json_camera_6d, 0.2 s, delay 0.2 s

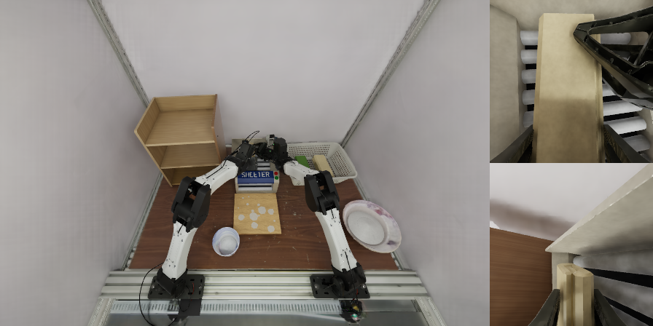R 49 -87 954, -74 -32 59, 40 50 77, 30. L 17 -3 906, 18 -6 98, 98 1 -18, 70. Camera 795, -1 -64 -77
{"right": {"position": [0.049, -0.087, 0.954], "rotation": [0.545, -0.804, 0.238, 0.399, 0.498, 0.770], "gripper": 0.030}, "left": {"position": [0.017, -0.003, 0.906], "rotation": [-0.006, -0.998, -0.062, 0.984, 0.005, -0.178], "gripper": 0.070}}

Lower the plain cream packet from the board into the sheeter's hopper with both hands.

{"right": {"position": [0.048, -0.089, 0.951], "rotation": [0.546, -0.804, 0.236, 0.398, 0.497, 0.771], "gripper": 0.028}, "left": {"position": [0.017, -0.003, 0.906], "rotation": [-0.006, -0.998, -0.062, 0.984, 0.005, -0.178], "gripper": 0.063}}
